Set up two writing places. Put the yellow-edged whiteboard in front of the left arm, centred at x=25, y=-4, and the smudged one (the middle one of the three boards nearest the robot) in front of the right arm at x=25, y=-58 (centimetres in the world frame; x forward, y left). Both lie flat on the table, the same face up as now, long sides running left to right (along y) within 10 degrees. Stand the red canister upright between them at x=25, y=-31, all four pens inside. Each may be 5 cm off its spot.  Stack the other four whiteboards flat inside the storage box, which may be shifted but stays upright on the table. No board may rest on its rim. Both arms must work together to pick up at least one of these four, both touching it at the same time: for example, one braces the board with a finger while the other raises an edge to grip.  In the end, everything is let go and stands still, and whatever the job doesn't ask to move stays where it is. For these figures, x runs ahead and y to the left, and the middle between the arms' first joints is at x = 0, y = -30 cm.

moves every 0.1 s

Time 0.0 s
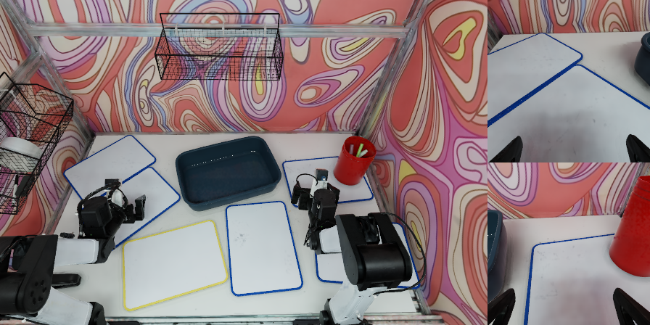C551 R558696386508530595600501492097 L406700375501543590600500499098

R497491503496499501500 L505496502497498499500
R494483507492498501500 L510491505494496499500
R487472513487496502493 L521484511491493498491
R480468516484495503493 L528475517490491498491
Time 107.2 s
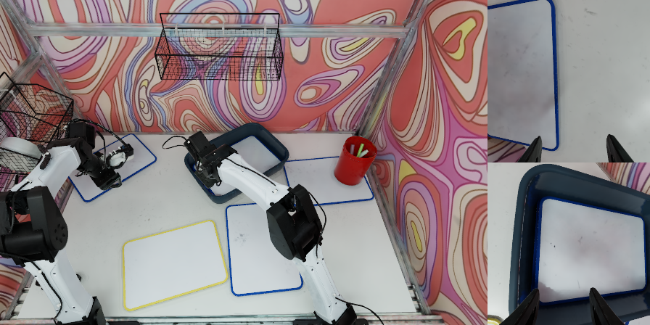C551 R477689393492583555576469558050 L391692389504594534566523429060

R496501494496500503500
R495501494496500503500
R495500495497500503500
R497501497498500502500
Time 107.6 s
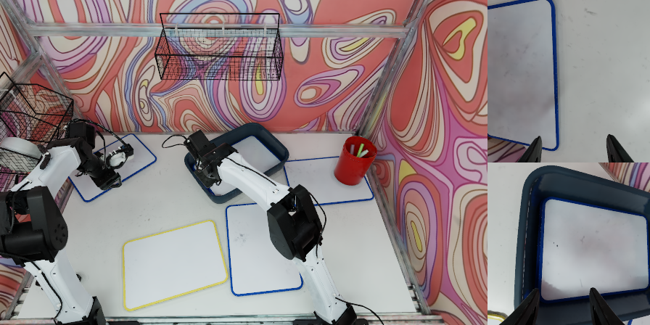C551 R476688392491584554576471558050 L391692389504594534566523429060

R499503498
R499503499
R500502500
R500502500
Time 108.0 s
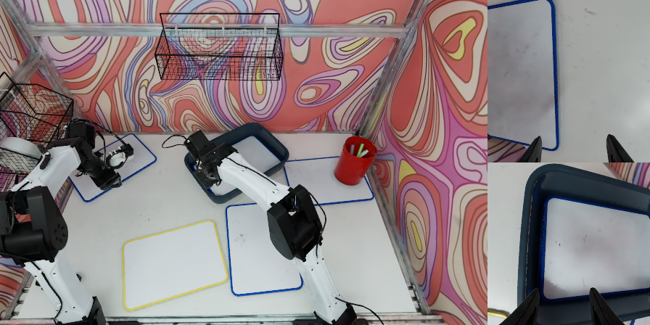C551 R476688392490585552577473558050 L391692389504594534566523429060

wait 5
R508498495499503501500 L500499494
R517494490498506502500 L501499487
R529490482497509502500 L502499482
R535482477498510504500 L502497480
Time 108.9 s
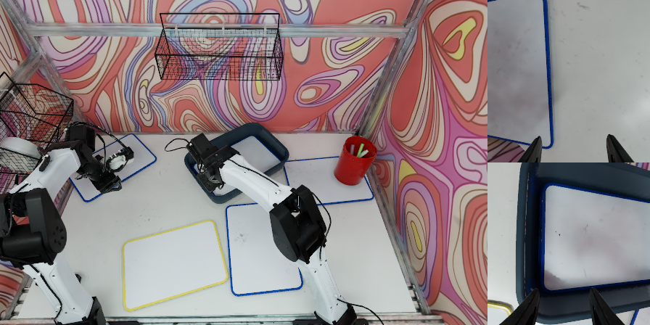C551 R479690389492586550578474557050 L392693387504594533566522428060

R540477476498511505500 L501495482
R533480483499509504500 L500495487
R533485483499509504500 L497500496502500501491
R534492479497508503500 L495504506501500501491
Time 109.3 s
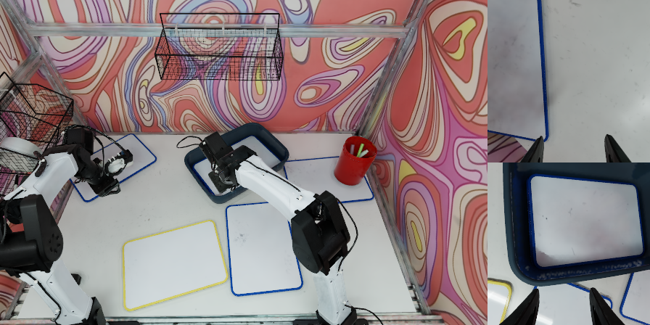C551 R490683381493586550585478549050 L392692383504594534566523428054

R540493474496509502500 L493508510501500501495
R532490481498507503500 L493509510
R533489481498507503500 L492513514500499501495
R535491478497507503500 L492515518500499501495
